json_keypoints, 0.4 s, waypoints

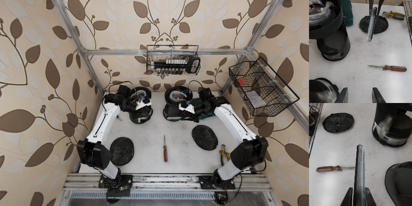R 312 -100 239, 2 76 -65, 100 -8 -6, 14. L 323 113 274, 10 -77 -62, -99 -13 0, 32. Camera -97 55 909, 61 2 -79, 1 -100 -2
{"right": {"points": [309.1, -190.8, 317.6, 294.9, -98.7, 240.1, 328.7, -101.4, 238.2]}, "left": {"points": [311.0, 206.1, 348.7, 297.5, 109.8, 273.9, 348.8, 116.6, 273.7]}}

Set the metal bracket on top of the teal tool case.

{"right": {"points": [248.0, -286.6, 283.7, 297.2, -202.2, 213.2, 313.7, -213.5, 214.0]}, "left": {"points": [321.3, 202.6, 365.6, 346.7, 112.6, 286.0, 389.5, 141.8, 283.6]}}
